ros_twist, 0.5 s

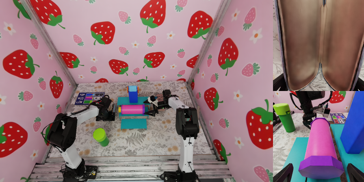R 415 -83 128, -8 96 -26, 100 8 0, 96. L 356 215 36, 23 3 -97, 7 -100 -1, 96. Camera -77 -64 900, 64 6 -76, 7 -100 -2

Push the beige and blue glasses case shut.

right_twist: {linear: {x: 0.009, y: -0.019, z: 0.031}, angular: {x: 0.01, y: -0.02, z: 0.00}}
right_gripper: {position: 0.096}
left_twist: {linear: {x: 0.002, y: -0.001, z: 0.000}, angular: {x: 0.00, y: 0.00, z: 0.00}}
left_gripper: {position: 0.038}
